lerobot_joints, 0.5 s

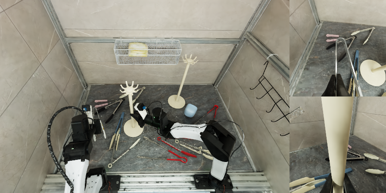R joints 51 109 62 37 -11 -2, 328 141 190, 47 87 -16, 88 -48 1, 18. L joints 8 39 47 -43 0 0, 249 341 245, 82 11 -56, 14 -99 0, 3. Camera -115 85 886, 64 -2 -77, -1 -100 1
{"right_j1.pos": 50.6, "right_j2.pos": 109.3, "right_j3.pos": 62.1, "right_j4.pos": 37.5, "right_j5.pos": -11.2, "right_j6.pos": -1.9, "right_grip.pos": 19, "left_j1.pos": 8.2, "left_j2.pos": 39.2, "left_j3.pos": 47.3, "left_j4.pos": -42.8, "left_j5.pos": -0.2, "left_j6.pos": 0.0, "left_grip.pos": 4}

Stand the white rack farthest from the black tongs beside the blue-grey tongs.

{"right_j1.pos": 50.5, "right_j2.pos": 109.8, "right_j3.pos": 61.8, "right_j4.pos": 38.0, "right_j5.pos": -12.8, "right_j6.pos": -1.8, "right_grip.pos": 0, "left_j1.pos": 8.2, "left_j2.pos": 39.2, "left_j3.pos": 47.3, "left_j4.pos": -42.8, "left_j5.pos": -0.2, "left_j6.pos": 0.0, "left_grip.pos": 0}
